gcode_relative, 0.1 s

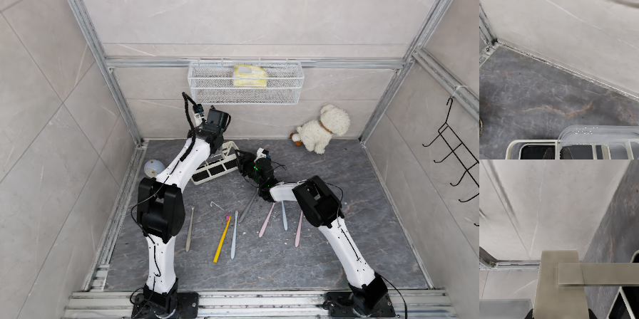R 564 82 99, 81 59 -3, -2 -2 -100, 33. L 543 221 241, 73 36 -58, 44 -90 0, 2. Camera -122 86 885, 64 -1 -77, -1 -100 1

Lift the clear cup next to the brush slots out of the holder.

T1 G91 G1 X0.0 Y0.0 Z0.0 A0.0 B0.0 C0.0 S24.9
T2 G91 G1 X0.0 Y0.0 Z0.0 A0.0 B0.0 C0.0 S0.0
